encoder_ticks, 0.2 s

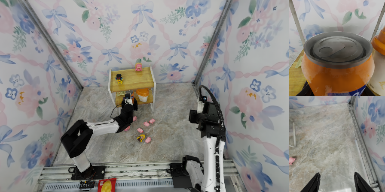R joints -17 51 62 -56 -5 -4, 249 -365 260, 69 -13 -71, -18 -98 0, 55. L joints -46 104 58 36 -45 -7, 427 39 199, 99 -1 -15, -1 -100 0, 62. Camera -100 -71 892, 62 1 -78, -3 -100 -3
1856,2626,2756,1410,1996,1999,55,1527,3236,2706,2462,1532,1965,62

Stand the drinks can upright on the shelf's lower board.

1856,2626,2756,1410,1996,1999,55,1528,3246,2707,2481,1535,1974,51
